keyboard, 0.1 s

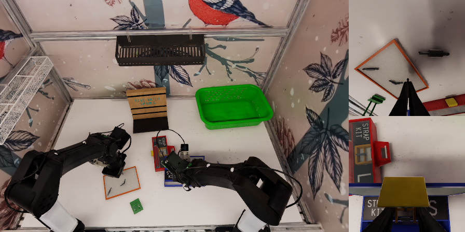R 34 838 374, 0 86 51, 100 0 1, 38. L -252 833 366, 1 100 0, 25 -1 97, 4. Camera 876, -1 77 63, 100 1 0

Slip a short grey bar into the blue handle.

R> x38 L> x4
